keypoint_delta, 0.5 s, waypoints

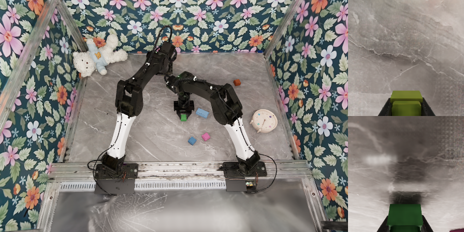R 48 935 474, 2 96 -29, 100 -1 2, 30. L -60 877 733, 0 89 46, 100 0 1, 31. Camera 959, 0 89 46, 100 0 0

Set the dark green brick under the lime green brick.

R499499499470499498530499500 L500500500469500500531500500
